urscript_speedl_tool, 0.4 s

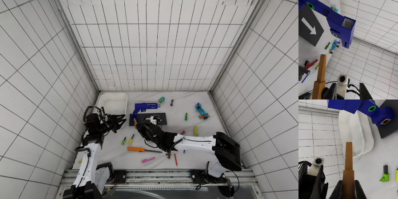R -69 694 365, -68 39 62, 37 91 -17, 15. L -158 649 401, 73 23 64, -5 -92 39, 26. Camera 893, 0 76 65, 100 0 0

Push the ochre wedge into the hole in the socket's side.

speedl(in_tool([-0.020, 0.057, 0.057, -0.31, 0.18, -0.49]), a=5) # right
rq_move(255) # right
speedl(in_tool([0.063, 0.111, -0.032, 0.32, 0.35, -0.10]), a=5) # left
rq_move(182) # left
